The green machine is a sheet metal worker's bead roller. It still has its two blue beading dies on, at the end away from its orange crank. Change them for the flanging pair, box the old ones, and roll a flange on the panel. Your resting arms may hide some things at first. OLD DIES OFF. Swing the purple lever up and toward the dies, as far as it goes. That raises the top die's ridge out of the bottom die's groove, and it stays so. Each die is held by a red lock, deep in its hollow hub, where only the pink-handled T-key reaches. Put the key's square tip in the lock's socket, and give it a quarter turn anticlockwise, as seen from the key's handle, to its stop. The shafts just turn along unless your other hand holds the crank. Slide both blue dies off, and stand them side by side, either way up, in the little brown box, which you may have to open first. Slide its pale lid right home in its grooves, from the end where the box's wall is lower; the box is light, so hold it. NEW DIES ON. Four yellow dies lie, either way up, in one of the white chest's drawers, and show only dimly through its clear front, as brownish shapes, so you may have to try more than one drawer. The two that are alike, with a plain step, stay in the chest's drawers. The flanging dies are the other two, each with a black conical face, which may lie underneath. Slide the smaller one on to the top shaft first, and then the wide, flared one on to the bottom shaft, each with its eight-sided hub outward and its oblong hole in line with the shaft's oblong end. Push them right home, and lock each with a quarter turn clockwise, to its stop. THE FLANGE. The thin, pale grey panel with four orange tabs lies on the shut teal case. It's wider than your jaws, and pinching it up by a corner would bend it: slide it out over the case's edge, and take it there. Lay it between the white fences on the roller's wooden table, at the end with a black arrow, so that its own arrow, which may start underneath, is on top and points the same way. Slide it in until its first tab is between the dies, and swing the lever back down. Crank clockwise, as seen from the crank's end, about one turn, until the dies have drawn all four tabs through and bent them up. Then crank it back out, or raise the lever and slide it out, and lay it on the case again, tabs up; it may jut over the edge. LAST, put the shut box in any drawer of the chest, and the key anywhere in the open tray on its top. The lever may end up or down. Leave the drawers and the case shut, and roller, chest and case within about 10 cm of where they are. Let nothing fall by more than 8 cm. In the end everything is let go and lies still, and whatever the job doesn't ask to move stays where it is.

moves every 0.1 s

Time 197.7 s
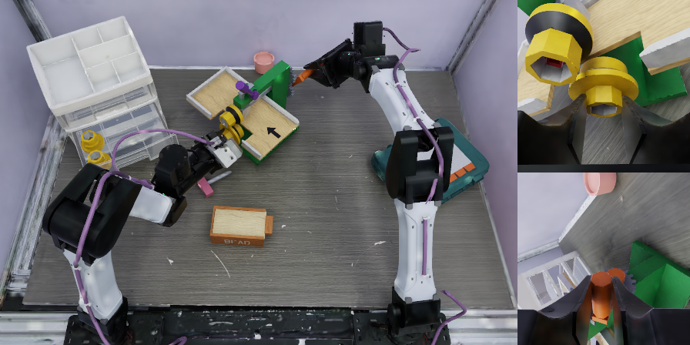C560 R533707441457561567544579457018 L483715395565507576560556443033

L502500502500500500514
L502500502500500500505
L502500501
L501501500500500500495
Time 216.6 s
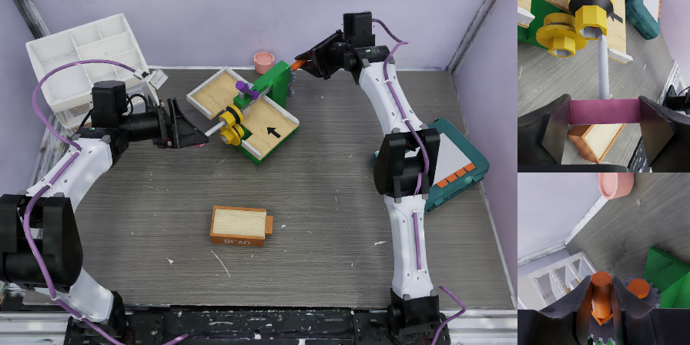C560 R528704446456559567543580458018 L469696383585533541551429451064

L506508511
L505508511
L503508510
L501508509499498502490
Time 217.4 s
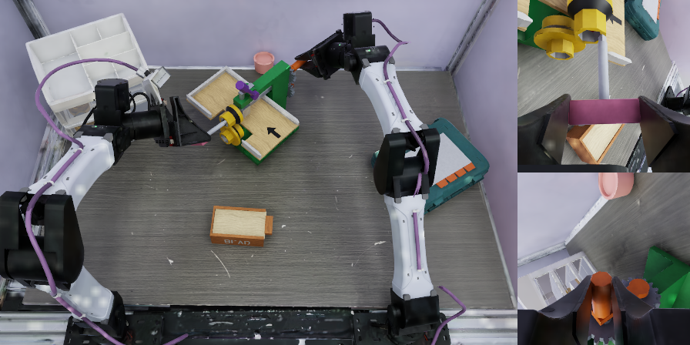C560 R528704446456559567543580458018 L470696384585534540551428452064

L501508508
L501508508
L501508509501498502490
L501509508501498502490
L501508508
L501508508500498502490
L501509508500498502490
L498505503501498502490
L495502497501498502490
L490502491
L486503486500498502490
L481507482
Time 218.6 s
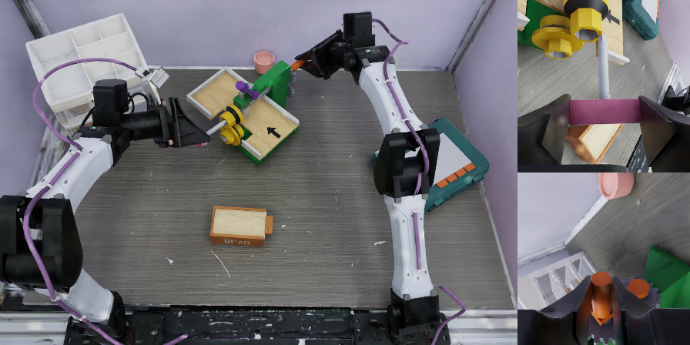C560 R528704446456559567543580458018 L469695382585533541552430451064

L477511482
L479515484
L487514486497500500490
L494511486497502500490
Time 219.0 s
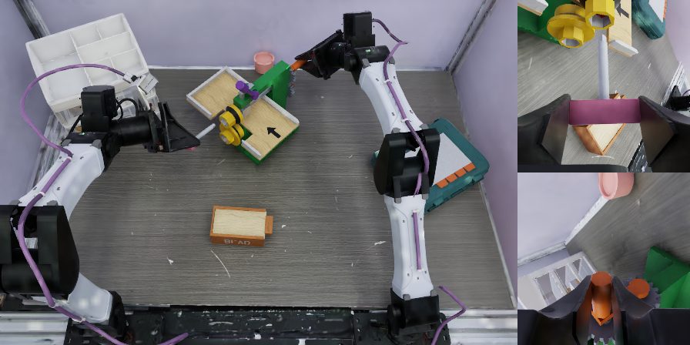C560 R528704446456559567543580458018 L464697381583535544554431452064

L500508491498502499490
L503506496
L505505498
L505505498
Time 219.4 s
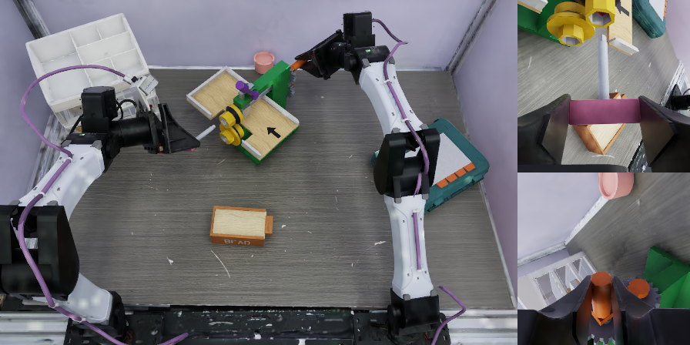C560 R528704446456559567543580458018 L464697381583535544554431452064

L505506501
L507506502
L508507504
L508506506
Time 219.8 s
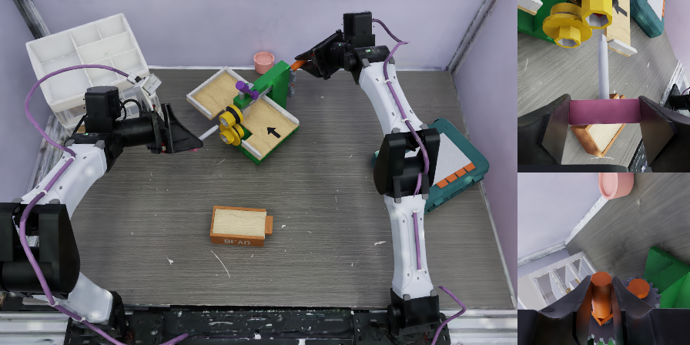C560 R528704446456559567543580458018 L466697381584534542553430452064

L505505506
L502503506
L500504504
L500504504
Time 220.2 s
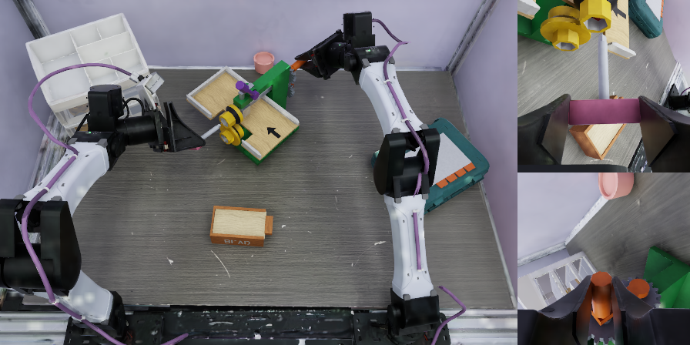C560 R528704446456559567543580458018 L467697382584534542552430451064

L500505503
L500505503
L500504503
L500503502
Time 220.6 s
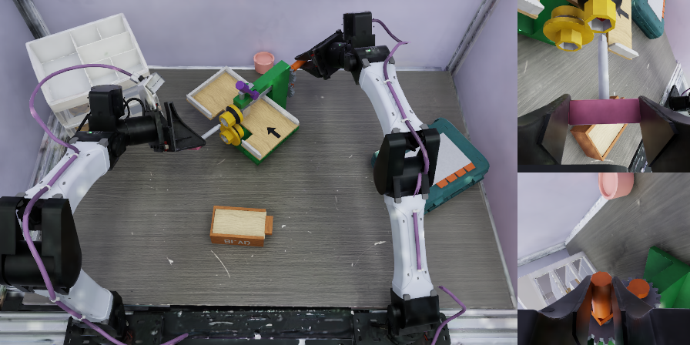C560 R528704446456559567543580458018 L466698382584534542553429453064

hold
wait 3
L502499502
L505499504
L504500504
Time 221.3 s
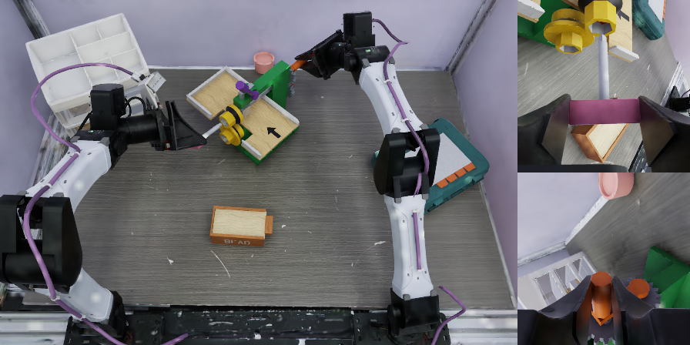C560 R528704446456559567543580458018 L467698383584534542553430452064

L503501503
hold
L502500503
L504500504
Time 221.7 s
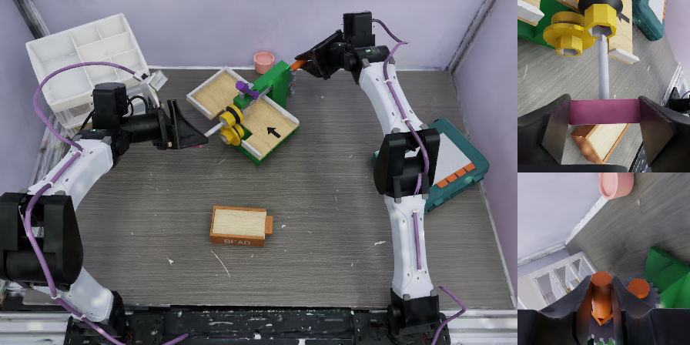C560 R528704446456559567543580458018 L468698384584534542553430453064

L504500504
L504501505
L504501506
L503501505
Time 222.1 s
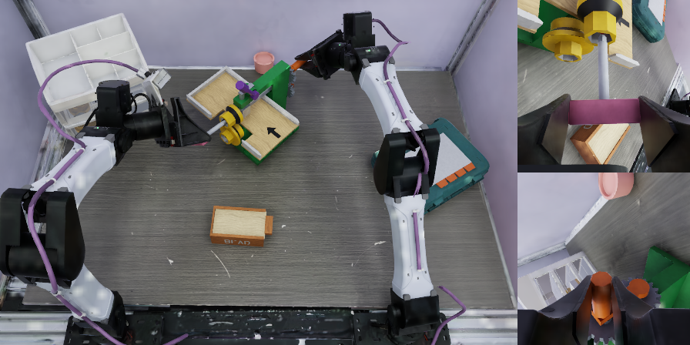C560 R528704446456559567543580458018 L470698385584534542553430453064

L502501503
hold
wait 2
L502500502
L504500504
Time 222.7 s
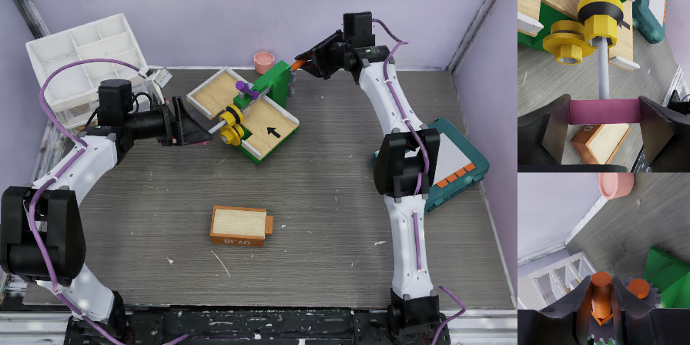C560 R528704446456559567543580458018 L470699386584535542553430453064

L506500506
L505500506
L503500504
L502499502
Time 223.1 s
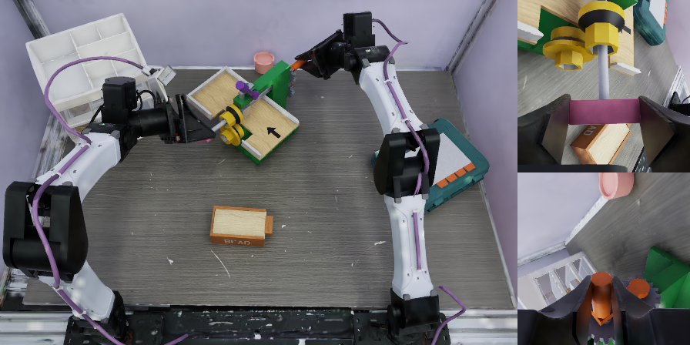C560 R528704446456559567543580458018 L472699388584535542553429453064

hold
hold
L501499501505500505490
L501499501509500510490
L502499500514501515490
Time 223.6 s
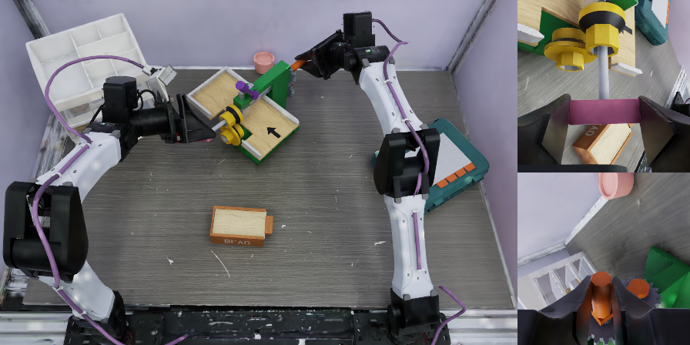C560 R528704446456559567543580458018 L472699388583536543555432451064

L502499500519501519490
L502499499522501522490
L502500500523501523490
L501500500523501523490
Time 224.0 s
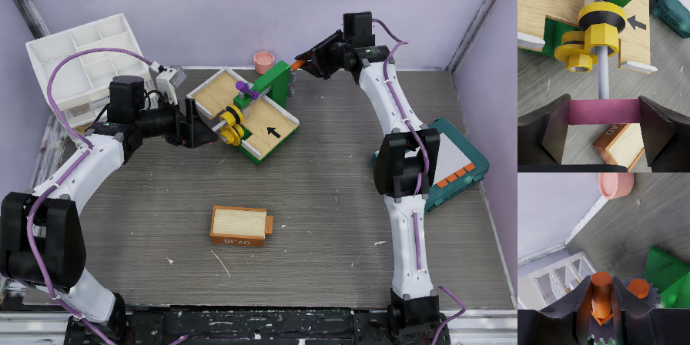C560 R528704446456559567543580458018 L472698387576543549565451442064

L501500500524501523490
L501501501524501523490
L501501501525502523490
L501501501525502523490
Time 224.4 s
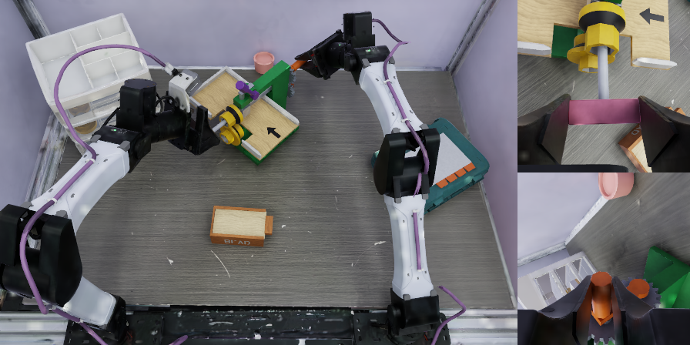C560 R528704446456559567543580458018 L473698387566549557572477435064

L501501501525502522490
L500501501524502522490
L500501501524502522490
L500501501524503522490
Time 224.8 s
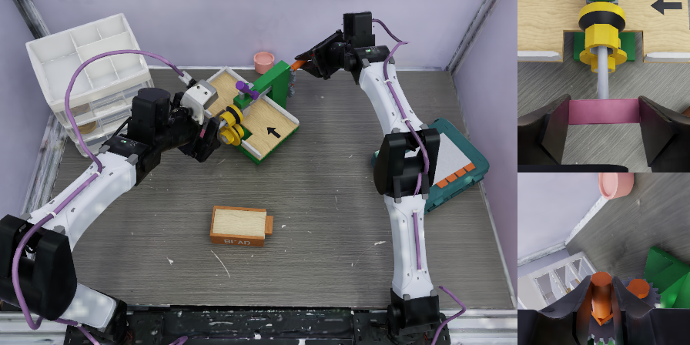C560 R528704446456559567543580458018 L473698386557550565573506432064

L500501501524503522490
L500501501524502522490
L500501501523502522490
L499502501523502522490
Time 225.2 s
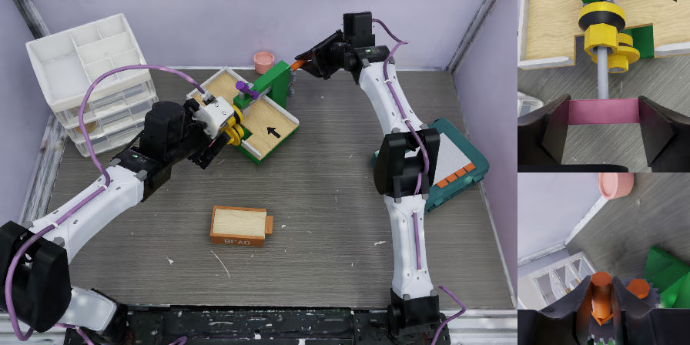C560 R528704446456559567543580458018 L474699386548547574568533435064

L499501501523502522490
L499501501523502522490
L499501502523502522490
L499501501523502522490
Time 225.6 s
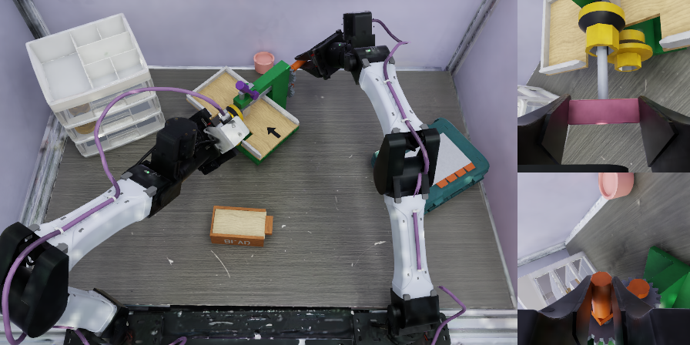C560 R528704446456559567543580458018 L474699385541541582557558442064

L499501501523502522490
L499501501522502522490
L499501501522502522490
L498501501521502521490
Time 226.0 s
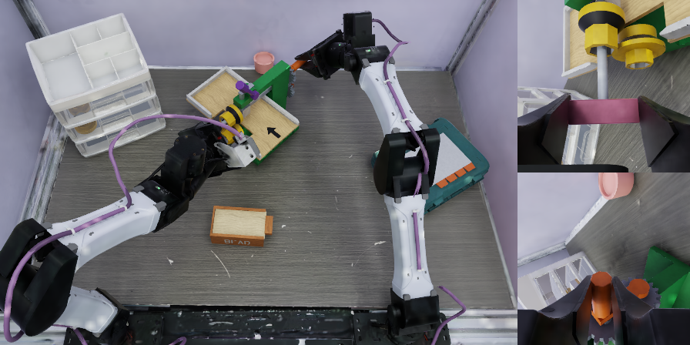C560 R528704446456559567543580458018 L474700385535532588543578455064

L498501502521501520490
L498500502515501514490
L499499502510501510490
R502500499 L499499501506501507490
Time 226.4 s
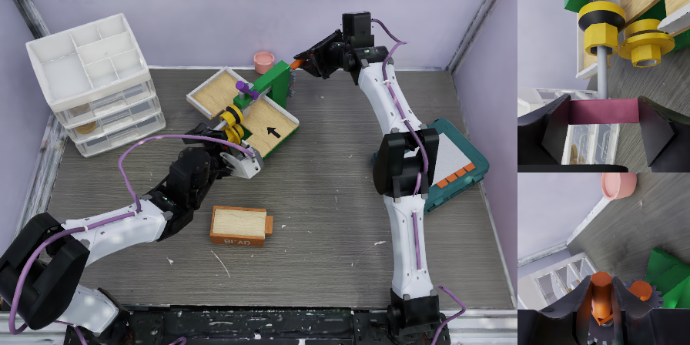C560 R527704447456559568543580458018 L474700385532526591533587464064

R503500498 L499499501505501505490
R503500498 L499499501505501504490
R503500498 L499499501504502504490
R503501498 L499499501504502504490
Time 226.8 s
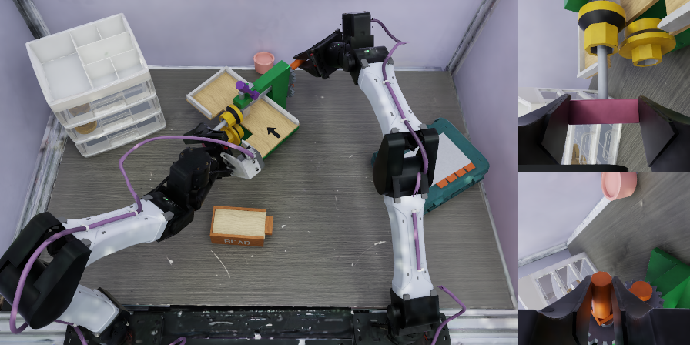C560 R527704447456558568543580459018 L474700385531526591532588464064

R503501498 L499499501504502503490
R503500498 L499499501504502503490
R503501497 L499499501503502503490
R503500497 L500499500502501502490
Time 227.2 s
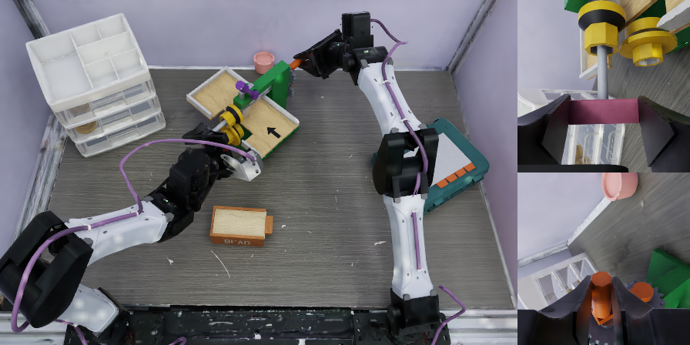C560 R527704447456558568542581459018 L474700385531524592530589466064

R504501497 L501498500
R504501496
R504500497
R504500497
R504500496 L501498500496501495490
R504500496 L501498500492500490490
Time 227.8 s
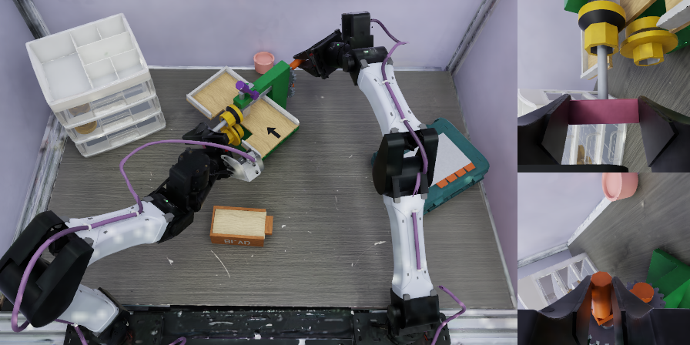C560 R527704447456558568542581459018 L474700385532524592529589466064

R504501496 L502498500487500486490
R504501496 L502497500483500482490
R504500496 L502498500485500484490
R504501497 L502498500489500487490
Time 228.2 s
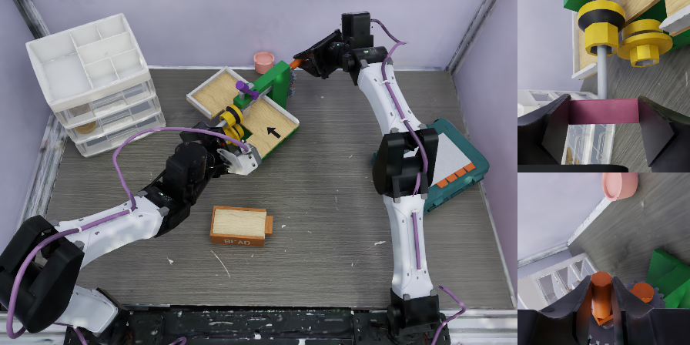C560 R527704447456558568542581459018 L474700386534530589536583458064

R503501497 L496498492492499490490
R503500496 L489498485494499492490
R501501496 L480498476493499492490
R501501497 L472499468493499492490
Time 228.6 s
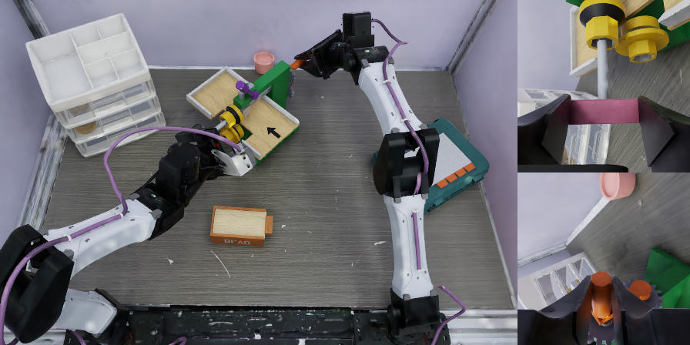C560 R527704447456559568543580458018 L472698382538529588538581456064

L476504474488498487490
L481514484481497483490
L488526491474497481490
L491532492470498479490
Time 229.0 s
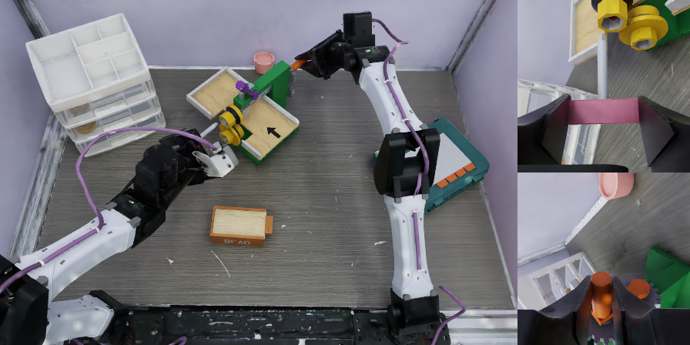C560 R528704446456559567543580458018 L466697379542531585548572450064

L495526492471498477490
L497521492472498476490
L498520491471498476490
L498520491470498476490
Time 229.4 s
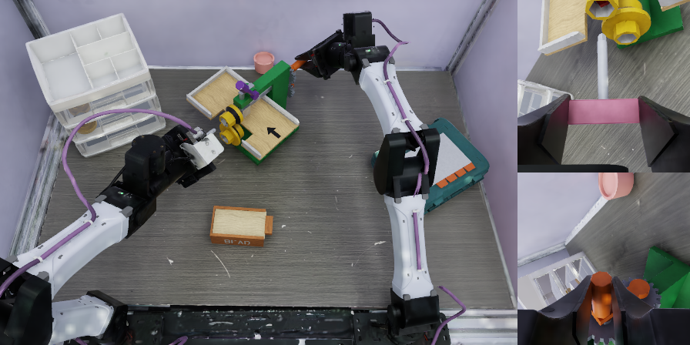C560 R528704446456559567543580458018 L465702379549538578559551438064

L499519491470498475490
L499518490470498475490
L500518488470498475490
L500516488470499475490
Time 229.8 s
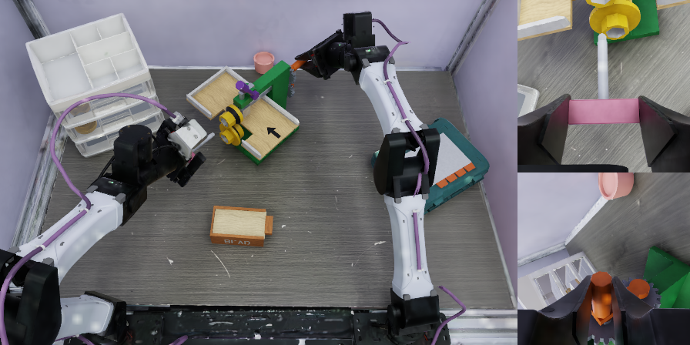C560 R528704446456559567543580458018 L463706379557542570567526430064

L501514488470499475490
L501513488470499475490
L501512488470499475490
L501511488470499475490
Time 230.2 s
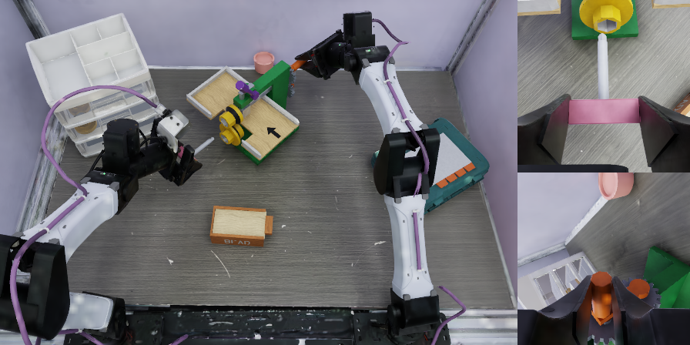C560 R528704446456560567543580458018 L462709379566542562569498427064

L501510488470499474490
L501508488470499474490
L501506489470499474490
L501504491471499474490
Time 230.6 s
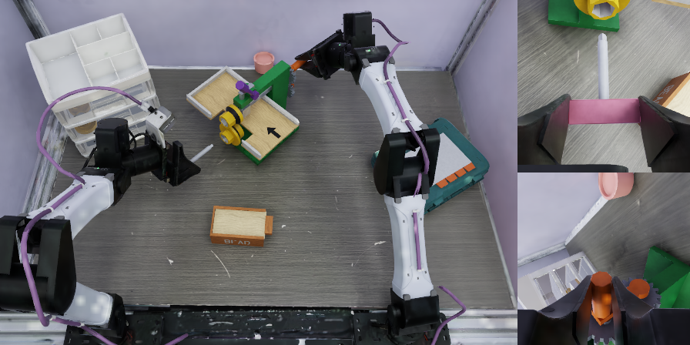C560 R528704446456559567543580458018 L461714378575540553565469431064

L501502492472499475490
L501501492472499475490
L503499494474500476490
L505498498475500477490
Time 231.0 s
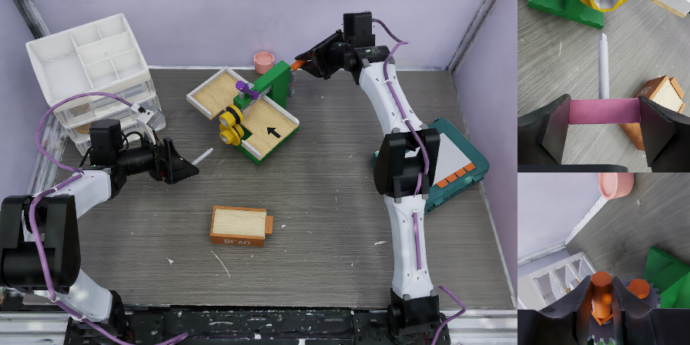C560 R528704446456559567543580458018 L461717377582534546557445439064

L505495498481499483490
L504493497485499488490
L505490500489499492490
L507492502490499494490
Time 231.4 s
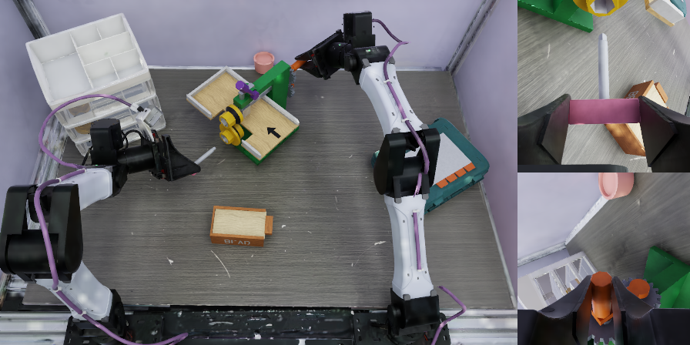C560 R528704446456559567543580458018 L462717378585529543551437442064

L508494504489498495490
L507497502489498496490
L507499501489498497490
L508499502489498497490
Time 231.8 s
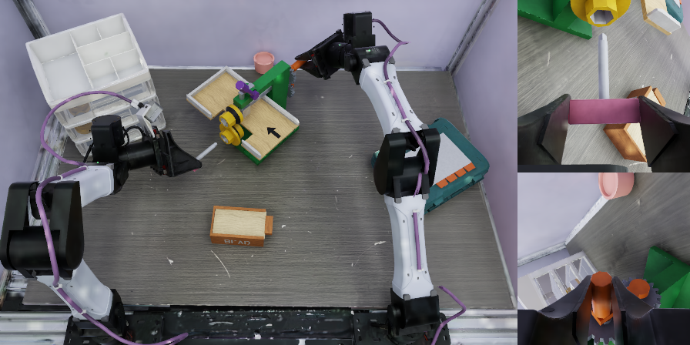C560 R528704446456559567543580458018 L463716380586528543550436442064

L509500504489498497490
L509500505489498497490
L506501503489497498490
L504500501489497498490
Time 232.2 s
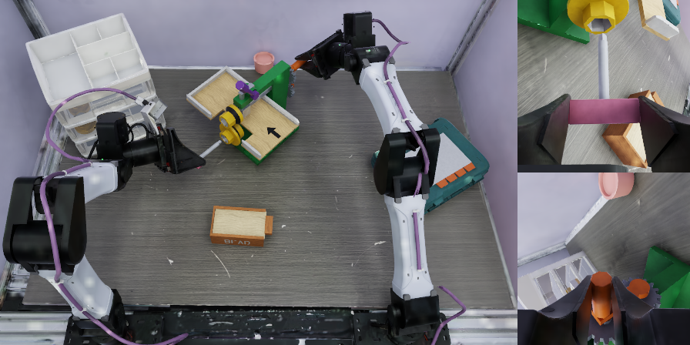C560 R528704446456559567543580458018 L465715382587527542549435441064

L502500500490496499490
L501500500490496499490
L501501499490496499490
L501500499489497499490
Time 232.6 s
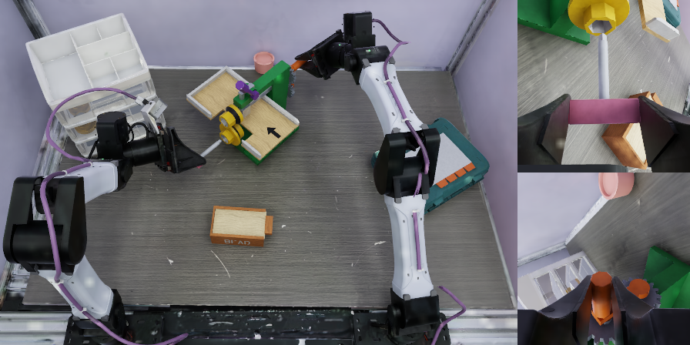C560 R528704446456559567543580458018 L465715382586527543549434443064

L501501498490497499490
L501501498491498499490
L500504496493499499490
L500503496495499499490
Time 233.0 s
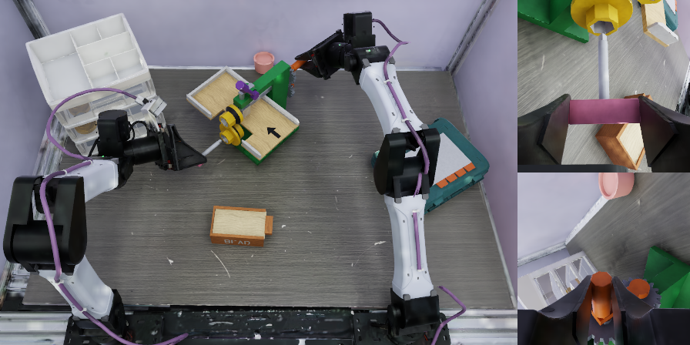C560 R528704446456559567543580458018 L466715382586529543549430448064

L500502498
hold
hold
hold
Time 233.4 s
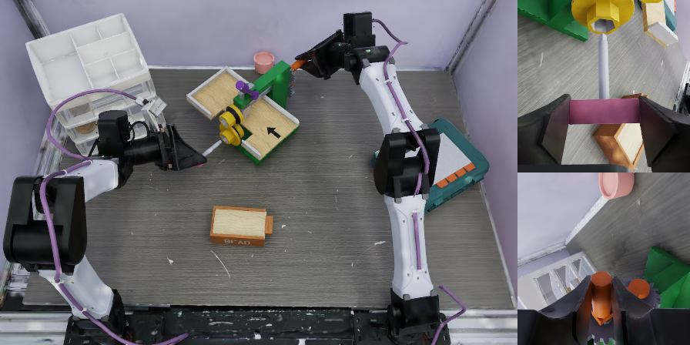C560 R528704446456559567543580458018 L466715382586530543549429450064

L502500501
L504499503
L504499503
L503499503
L503499506
